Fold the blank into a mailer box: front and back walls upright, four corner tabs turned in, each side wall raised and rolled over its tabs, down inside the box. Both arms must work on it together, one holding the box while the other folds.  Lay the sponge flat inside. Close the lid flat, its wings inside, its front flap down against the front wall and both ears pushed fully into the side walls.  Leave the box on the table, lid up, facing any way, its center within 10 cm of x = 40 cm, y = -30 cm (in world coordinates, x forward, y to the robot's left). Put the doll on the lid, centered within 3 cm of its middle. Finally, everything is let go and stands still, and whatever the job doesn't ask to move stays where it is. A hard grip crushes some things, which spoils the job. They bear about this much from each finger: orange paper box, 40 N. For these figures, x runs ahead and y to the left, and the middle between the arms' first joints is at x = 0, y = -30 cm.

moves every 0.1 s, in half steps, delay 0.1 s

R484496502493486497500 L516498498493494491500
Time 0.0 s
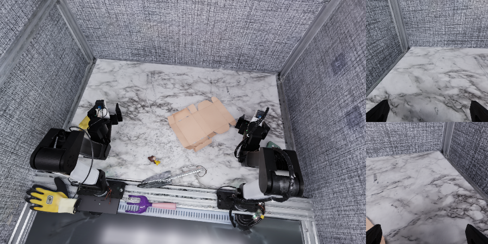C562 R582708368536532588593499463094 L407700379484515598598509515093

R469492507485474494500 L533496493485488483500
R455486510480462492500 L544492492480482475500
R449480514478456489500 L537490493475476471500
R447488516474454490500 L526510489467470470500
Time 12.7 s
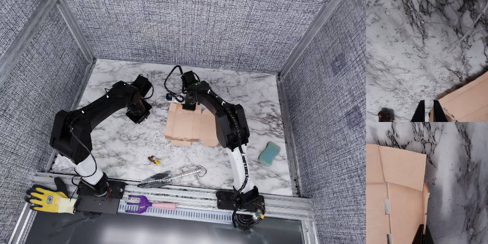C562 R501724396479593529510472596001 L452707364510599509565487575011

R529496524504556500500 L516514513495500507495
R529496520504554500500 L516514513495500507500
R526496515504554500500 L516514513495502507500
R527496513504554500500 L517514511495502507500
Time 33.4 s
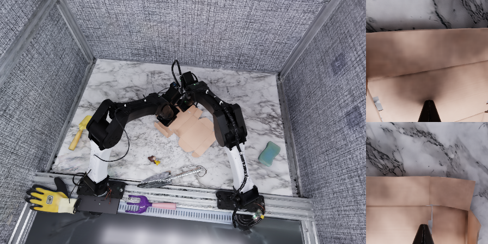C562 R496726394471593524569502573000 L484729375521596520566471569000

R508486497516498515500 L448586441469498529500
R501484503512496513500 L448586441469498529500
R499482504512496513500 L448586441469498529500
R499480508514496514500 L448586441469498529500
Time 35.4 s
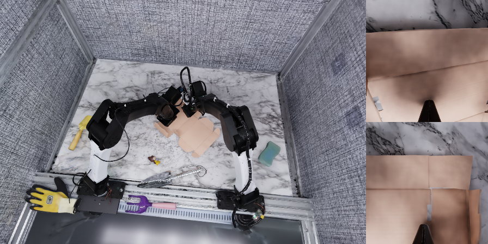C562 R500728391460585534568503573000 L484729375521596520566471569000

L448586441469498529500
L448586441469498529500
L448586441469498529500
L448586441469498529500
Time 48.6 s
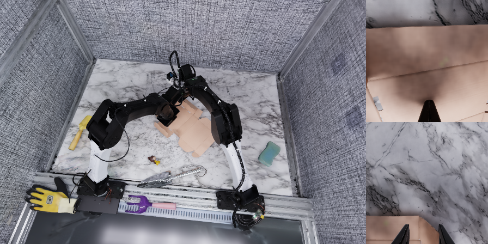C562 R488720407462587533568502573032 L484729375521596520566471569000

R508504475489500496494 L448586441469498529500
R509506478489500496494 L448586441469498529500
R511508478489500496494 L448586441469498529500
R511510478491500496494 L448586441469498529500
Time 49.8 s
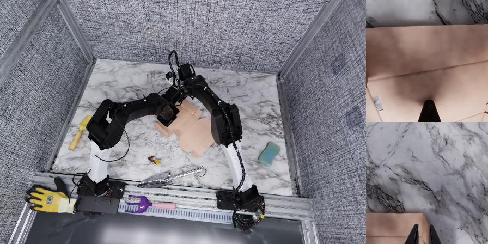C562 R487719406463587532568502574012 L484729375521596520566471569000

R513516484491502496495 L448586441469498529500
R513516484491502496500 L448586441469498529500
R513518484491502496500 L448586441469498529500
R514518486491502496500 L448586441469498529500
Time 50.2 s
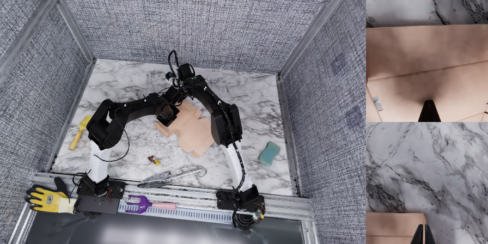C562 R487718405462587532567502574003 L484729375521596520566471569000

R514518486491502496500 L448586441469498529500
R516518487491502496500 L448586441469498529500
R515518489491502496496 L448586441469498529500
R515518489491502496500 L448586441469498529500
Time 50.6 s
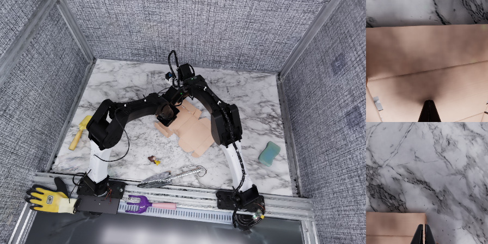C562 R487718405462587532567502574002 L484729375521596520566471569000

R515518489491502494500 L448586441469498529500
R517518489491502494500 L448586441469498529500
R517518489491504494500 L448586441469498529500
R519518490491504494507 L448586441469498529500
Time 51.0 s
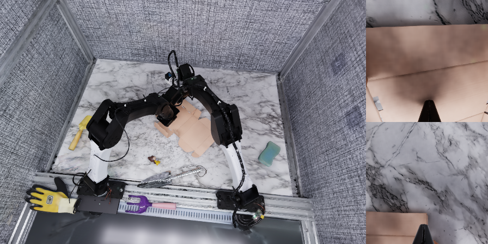C562 R486718405462587531567503574000 L484729375521596520566471569000

R520518493493504495500 L448586441469498529500
R520518493493504495500 L448586441469498529500
R520518493493504495500 L448586441469498529500
R520518493493504495500 L448586441469498529500
R520518493493504495500 L448586441469498529500
R520518493493504495500 L448586441469498529500
R520518493493504495500 L448586441469498529500
R510502495497502497500 L448586441469498529500
R500486500500500500500 L448586441469498529500
R517476496497502492519 L448586441469498529500
R533466492494504483519 L448586441469498529500
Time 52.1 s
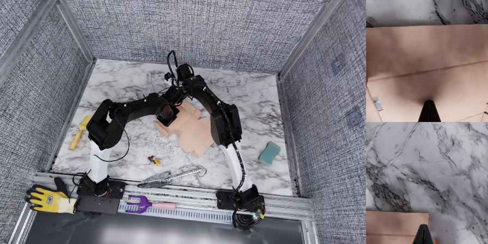C562 R486718403462588530566503575003 L484729375521596520566471569000

R556470488498506484534 L448586441469498529500
R570478485504506491523 L448586441469498529500
R575484489512504498533 L448586441469498529500
R570464508523504507522 L448586441469498529500
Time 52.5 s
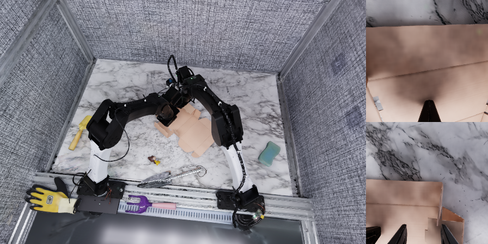C562 R493721392472595516567507574043 L484729375521596520566471569000

R542460540534502511514 L448586441469498529500
R519470555537502515500 L448586441469498529500
R499490562535500514500 L448586441469498529500
R493504562534500513500 L448586441469498529500
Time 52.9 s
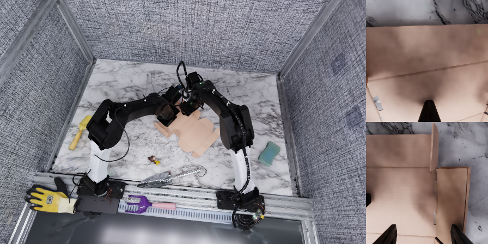C562 R503723386474595515568507573060 L484729375521596520566471569000

R490490565534500513500 L448586441469498529500
R489476567532502512500 L448586441469498529500
R498466577532502512500 L448586441469498529500
R506464584530502512500 L448586441469498529500
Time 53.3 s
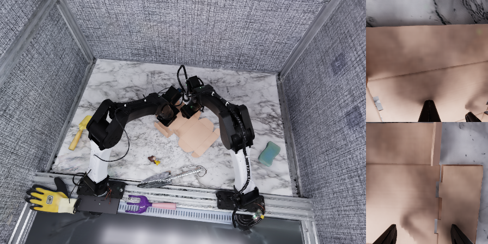C562 R503727385473595516567506574060 L484729375521596520566471569000

R514464589528502511500 L448586441469498529500
R518464595528502511500 L448586441469498529500
R518474591526500510495 L448586441469498529500
R516488579522500509495 L448586441469498529500
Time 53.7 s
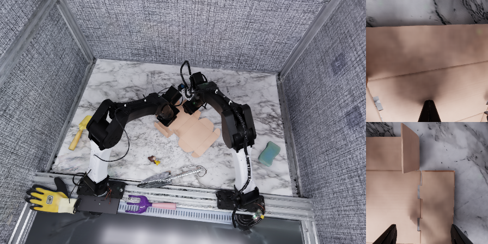C562 R506724391473594521568504573060 L484729375521596520566471569000

R508492568520500508494 L448586441469498529500
R506490567520500508494 L448586441469498529500
R503484568522500509494 L448586441469498529500
R506482571522500509494 L448586441469498529500
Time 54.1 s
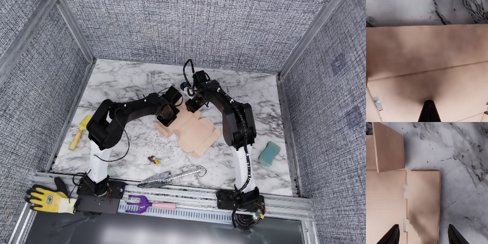C562 R509725394473594520568504573054 L484729375521596520566471569000

R506482567522500509494 L448586441469498529500
R505484564520500508494 L448586441469498529500
R505484564520500508494 L448586441469498529500
R506484567520500508494 L448586441469498529500
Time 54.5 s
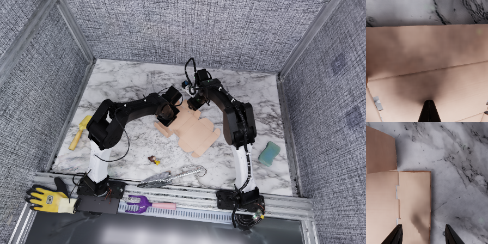C562 R510724396473594521568503573047 L484729375521596520566471569000

R507484565520502508494 L448586441469498529500
R504484562521502506500 L448586441469498529500
R500486556520500508500 L448586441469498529500
R498486555520500508500 L448586441469498529500
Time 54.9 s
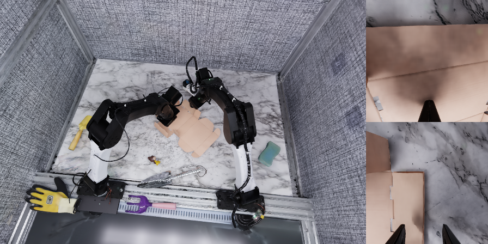C562 R512724397473594521568503573041 L484729375521596520566471569000

R497486557522500509500 L448586441469498529500
R497486557522502509500 L448586441469498529500
R497486552521502506500 L448586441469498529500
R493484545519500505500 L448586441469498529500
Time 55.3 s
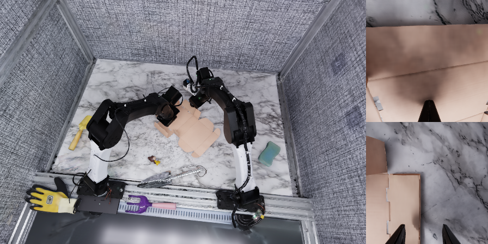C562 R512724399472593523568503573041 L484729375521596520566471569000

R491486535516500504500 L448586441469498529500
R493488523511500504500 L448586441469498529500
R495494513507500503500 L448586441469498529500
R498498506 L448586441469498529500
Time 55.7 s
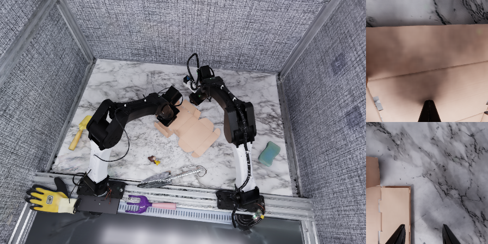C562 R511723403470591529568499573041 L484729375521596520566471569000

L448586441469498529500
R501504496 L448586441469498529500
R502504494 L448586441469498529500
R502504494 L448586441469498529500
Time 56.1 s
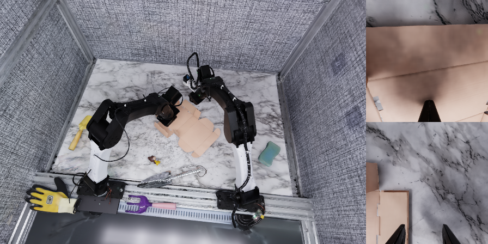C562 R511722405469590531568498573041 L484729375521596520566471569000

R502504494 L448586441469498529500
R502504494 L448586441469498529500
R502504494 L448586441469498529500
R502504494 L448586441469498529500
R501502496 L448586441469498529500
L448586441469498529500
L448586441469498529500
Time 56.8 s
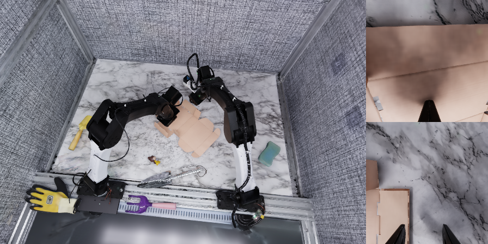C562 R511723404470590530568499573041 L484729375521596520566471569000

L448586441469498529500
R486496482508500486510 L448586441469498529500
R473494466512500475510 L448586441469498529500
R474486468515500474508 L448586441469498529500
R461464480525500475511 L448586441469498529500
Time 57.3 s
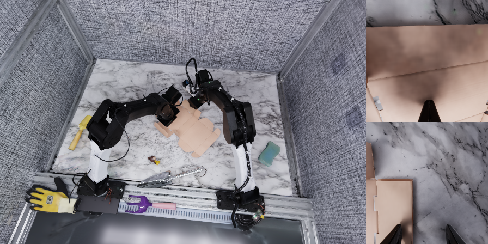C562 R511727400476593529568495573049 L484729375521596520566471569000

R469466486524502477510 L448586441469498529500
R483472493524506477506 L448586441469498529500
R491474505521508485500 L448586441469498529500
R494478509518508492500 L448586441469498529500
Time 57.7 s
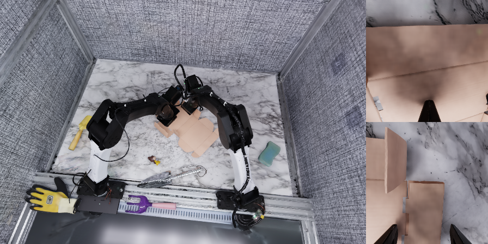C562 R506727395485593533564484575058 L484729375521596520566471569000

R496486509514506497500 L448586441469498529500
R495488507511506500500 L448586441469498529500
R494492509509504499500 L448586441469498529500
R494498509509504499500 L448586441469498529500
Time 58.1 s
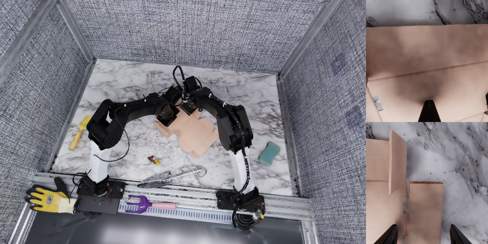C562 R505727395487592537564480574059 L484729375521596520566471569000

R494504509507504498500 L448586441469498529500
R495504507507504498500 L448586441469498529500
R495504507507504498500 L448586441469498529500
R496504505505504498500 L448586441469498529500
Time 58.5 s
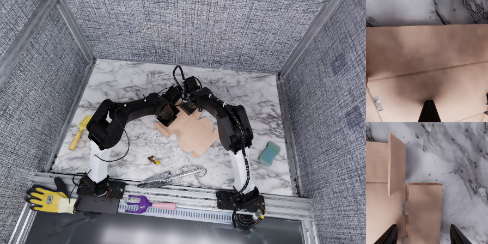C562 R505727395487592538565479573059 L484729375521596520566471569000

R496504505505504498500 L448586441469498529500
R497504503505504498500 L448586441469498529500
R497504503505504498500 L448586441469498529500
R497504503 L448586441469498529500
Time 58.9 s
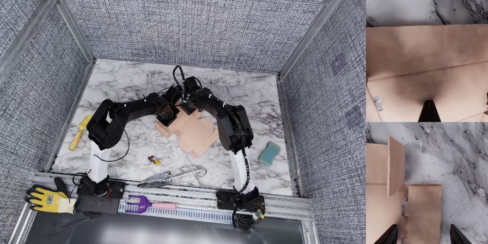C562 R505727396487591539565479573059 L484729375521596520566471569000

R497504503 L448586441469498529500
R497504501 L448586441469498529500
R500500504 L448586441469498529500
R502496505 L448586441469498529500
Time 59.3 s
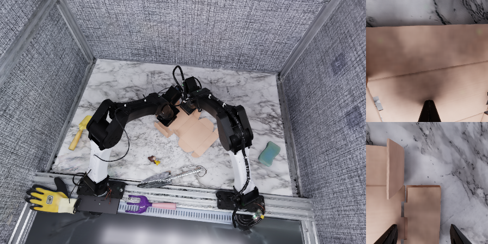C562 R505727396487591539565478572059 L484729375521596520566471569000

R506498511 L448586441469498529500
R511498515 L448586441469498529500
R516496519503502497500 L448586441469498529500
R515494523504504495500 L448586441469498529500
R519492527506504496500 L448586441469498529500
R524490531509506495500 L448586441469498529500
R521490528506504496500 L448586441469498529500
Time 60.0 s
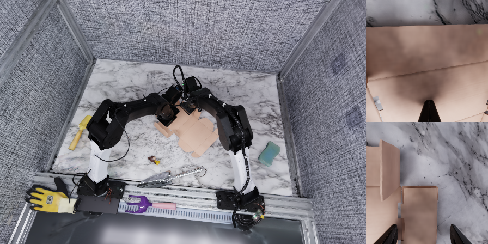C562 R506727397488591540566477571059 L484729375521596520566471569000

R513492522506502496500 L448586441469498529500
R508484518 L448586441469498529500
R506476517 L448586441469498529500
R505468519 L448586441469498529500
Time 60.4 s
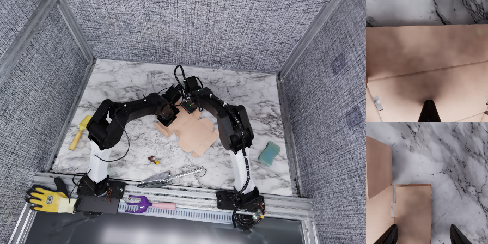C562 R507727397489591541566476571059 L484729375521596520566471569000

R507462520503500499500 L448586441469498529500
R509460521 L448586441469498529500
R511460521 L448586441469498529500
R511472515 L448586441469498529500
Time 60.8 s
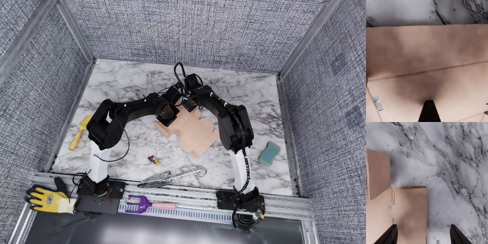C562 R507724399489590542567476570059 L484729375521596520566471569000

R509478510 L448586441469498529500
R505482509 L448586441469498529500
R505484509 L448586441469498529500
R505482510 L448586441469498529500
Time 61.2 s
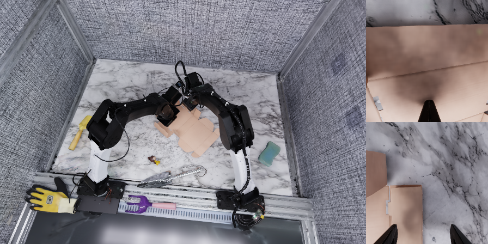C562 R508722399490591541567476570059 L484729375521596520566471569000

R503482510 L448586441469498529500
R503484510 L448586441469498529500
R502492505 L448586441469498529500
L448586441469498529500
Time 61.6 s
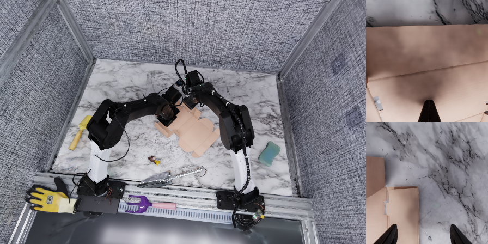C562 R508720401489590542567475570059 L484729375521596520566471569000

L448586441469498529500
L448586441469498529500
L448586441469498529500
R496496494503502486522 L448586441469498529500
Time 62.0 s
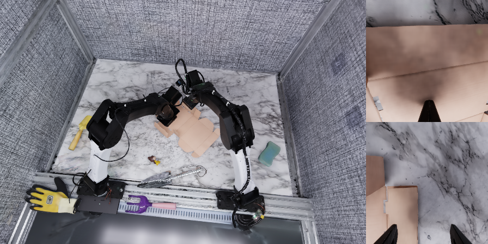C562 R508720401490590542566475571059 L484729375521596520566471569000

R492492488507502472522 L448586441469498529500
R489498485508504469523 L448586441469498529500
R485506479506502468513 L448586441469498529500
R492522482502504477507 L448586441469498529500
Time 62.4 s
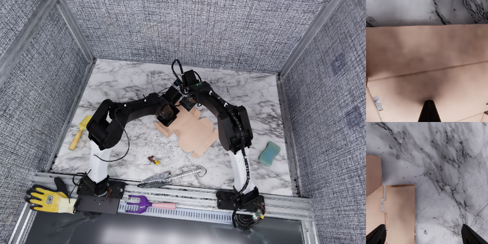C562 R507718400499589545564466569087 L484729375521596520566471569000

R506532491500506485500 L448586441469498529500
R508532497501506492500 L448586441469498529500
R509532499500506496500 L448586441469498529500
R504524500 L448586441469498529500
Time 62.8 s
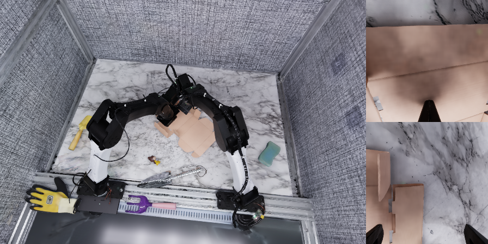C562 R506721398505589546560461569090 L484729375521596520566471569000

R503524497 L448586441469498529500
R506520500 L448586441469498529500
R511518504 L448586441469498529500
R514516508 L448586441469498529500
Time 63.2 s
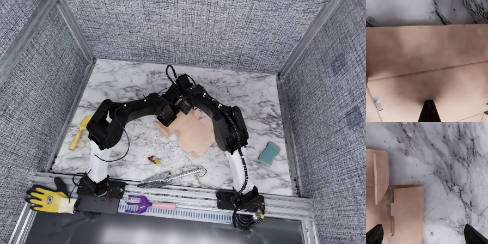C562 R506722399506589546560460569090 L484729375521596520566471569000

R516516513 L448586441469498529500
R516512513503504499500 L448586441469498529500
R514508514 L448586441469498529500
R508504514 L448586441469498529500
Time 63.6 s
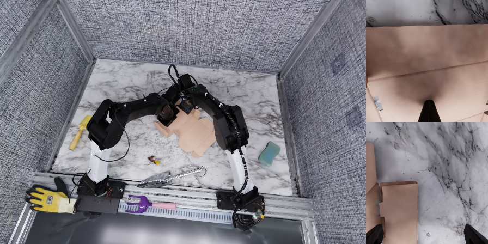C562 R509723400507589545562461568090 L484729375521596520566471569000

R509504514505504498500 L448586441469498529500
R515502517508504497500 L448586441469498529500
R516502519508506497500 L448586441469498529500
R517502517508506497500 L448586441469498529500
R517502517508506497500 L448586441469498529500
R517502517508506497500 L448586441469498529500
R517502517508506497500 L448586441469498529500
R517502517508506497500 L448586441469498529500
R515502517508506497500 L448586441469498529500
R515502517508504497500 L448586441469498529500
R515502517508504497500 L448586441469498529500
R513500516506504496500 L448586441469498529500
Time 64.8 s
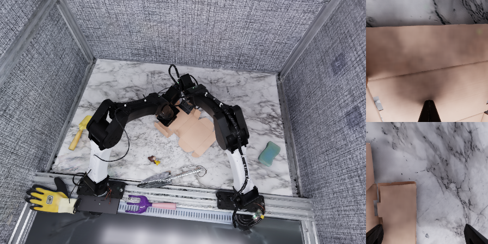C562 R509724400507589545561460568090 L484729375521596520566471569000

R514498514506504496500 L448586441469498529500
R515494512506504496500 L447586438469498529500
R515494512506504496500 L447586438469498529500
R498494499503502499500 L447586438469498529500
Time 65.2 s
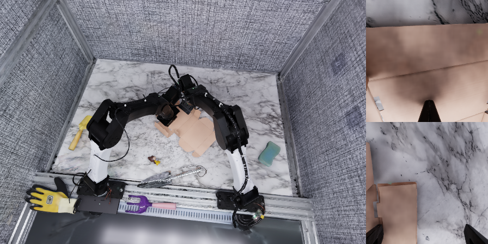C562 R509724400507589546561460568090 L484729375521596520566471569000

R481492484499498502500 L447586438469498529500
R478498479489498513495 L447586438467498528500
R475502475482496523495 L447586438467498528500
R472506472475496535495 L447586438467498528500
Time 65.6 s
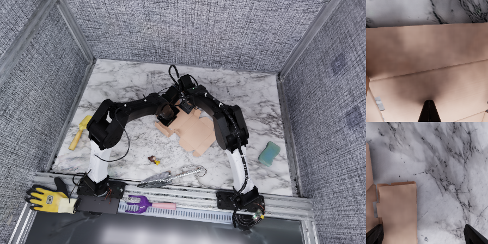C562 R509724401507588547561459567090 L484729375521596521566471569000

R469510470469496541494 L447586438467498528500
R464510466465494544495 L447586438467498528500
R461510463465494546494 L447586438467498528500
R458510460464492548494 L447586438467498528500
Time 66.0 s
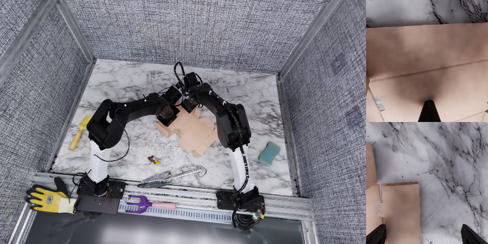C562 R509726401494592538567475570083 L484729375521596521566471569000

R455510456461492549494 L447586438467498528500
R456508459468492539494 L447586438467498528500
R456508459474492528494 L447586438467498528500
R457508462481492521494 L447586438467498528500
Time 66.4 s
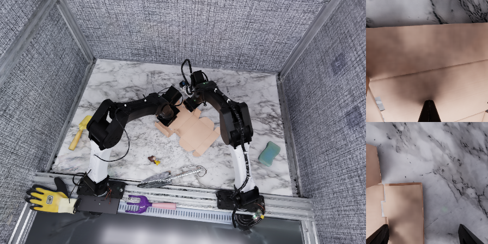C562 R509728400479593529570493571077 L484729375521596521566471569000

R461510463483492517494 L447586438467498528500
R460510465483492515494 L447586438467498528500
R462508466484492513494 L447586438467498528500
R468508472484492513494 L447586438467498528500
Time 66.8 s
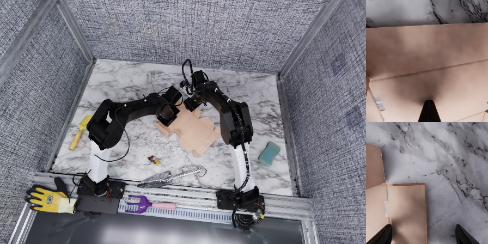C562 R509728400477593528569496572071 L484729375521596521566471569000

R476508478485494511494 L447586438467498528500
R482506485487494512494 L447586438467498528500
R487506490487494510494 L447586438467498528500
R493506497490494509500 L447586438467498528500
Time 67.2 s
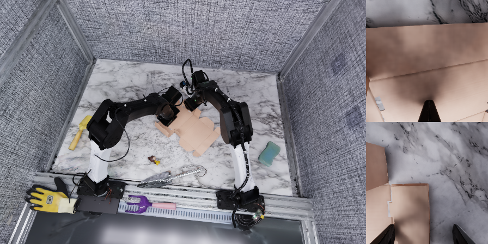C562 R508728399474593525569500572064 L484729375521596521566471569000

R497504501491494507500 L447586438467498528500
R500504504493496506500 L447586438467498528500
R503502508496498505500 L447586438467498528500
R507502509 L445586438467498528500
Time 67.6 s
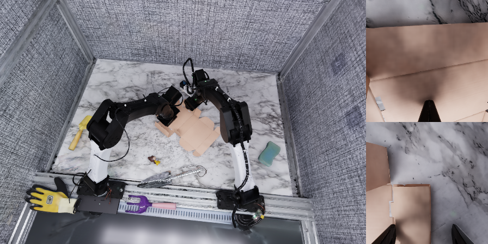C562 R508729400472593522568503574062 L484729375521596521566471569000

R509502510 L446586436467498528500
R510502508 L446586436467498528500
R507502505 L444586435467498530500
R506504500 L444586435467498530500
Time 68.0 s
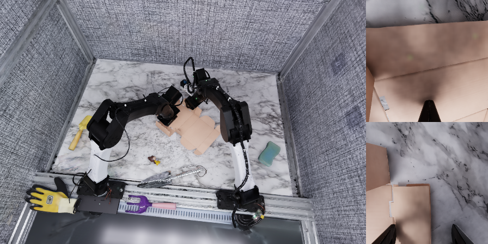C562 R508729401471593522567503574062 L484729376521595521566470569000

R506504500 L445586433467498530500
R504504500 L445586433467498530500
R504504500 L445586433467498530500
R506504500 L445586433467498530500
R506502500 L445586433467498530500
R507500503 L444586435467498530500
R509496506 L445586433467498530500
R509490506 L445586433467498530500
R510484506 L443586432467498530500
R512476507 L443586432467498530500
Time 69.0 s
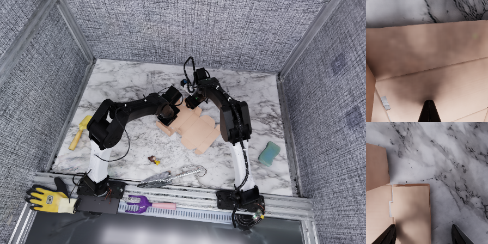C562 R508729402471593522567504574062 L485729376522595522566469569000

R512470507 L443586432467498530500
R511472504 L441586432466498532500
R508476501 L442586430464498531500
R506482500 L442586430464498531500
